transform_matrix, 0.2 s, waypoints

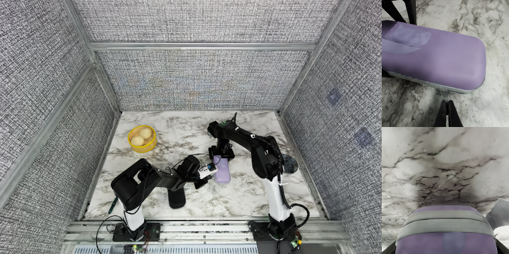R 339 -95 33, -17 0 -98, 2 -100 0, 83. L 242 -29 32, 22 -76 -61, -96 -26 -2, 3. Camera -123 68 887, 64 0 -77, 0 -100 0
right matrix: 0.985 0.020 -0.173 0.339 0.020 -1.000 -0.001 -0.095 -0.173 -0.003 -0.985 0.033; gripper: 0.083
left matrix: 0.147 -0.964 0.221 0.242 -0.590 -0.265 -0.763 -0.029 0.794 -0.018 -0.607 0.032; gripper: 0.003

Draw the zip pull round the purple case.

right matrix: 0.975 0.128 -0.179 0.338 0.124 -0.992 -0.035 -0.095 -0.182 0.012 -0.983 0.031; gripper: 0.073
left matrix: 0.143 -0.972 0.188 0.256 -0.581 -0.237 -0.779 -0.033 0.801 0.002 -0.598 0.032; gripper: 0.000
